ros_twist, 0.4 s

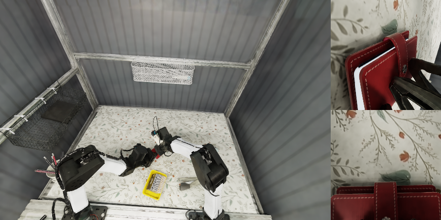R 363 -32 33, 34 33 -88, 69 -72 0, 36. L 319 -11 30, 59 -58 -56, 40 -39 83, 0. Camera -78 -69 843, 70 1 -71, 5 -100 3

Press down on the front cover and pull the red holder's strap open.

right_twist: {linear: {x: 0.001, y: -0.001, z: 0.000}, angular: {x: 0.00, y: 0.00, z: 0.00}}
right_gripper: {position: 0.036}
left_twist: {linear: {x: 0.000, y: 0.000, z: 0.002}, angular: {x: 0.00, y: 0.01, z: -0.01}}
left_gripper: {position: 0.000}
